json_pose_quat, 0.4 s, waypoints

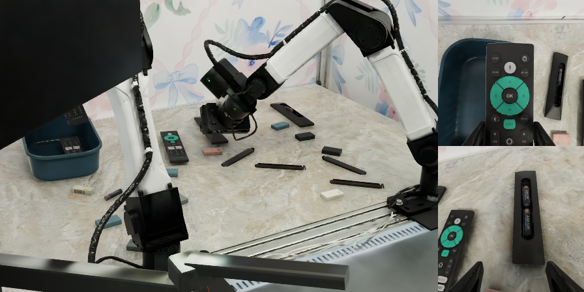R 446 -35 51, 78 -7 -63, -16 -98 -10, 64. L 521 295 152, 56 -20 -81, -12 -98 16, 44. Camera -829 658 639, 80 -44 -40, -48 -88 1
{"right": {"position": [0.446, -0.035, 0.051], "rotation": [0.009, -0.897, 0.094, -0.431], "gripper": 0.064}, "left": {"position": [0.521, 0.295, 0.152], "rotation": [0.093, 0.949, -0.035, 0.298], "gripper": 0.044}}

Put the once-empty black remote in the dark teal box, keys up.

{"right": {"position": [0.456, -0.051, 0.038], "rotation": [-0.045, -0.895, 0.089, -0.435], "gripper": 0.065}, "left": {"position": [0.545, 0.338, 0.123], "rotation": [-0.040, 0.951, -0.074, 0.298], "gripper": 0.030}}
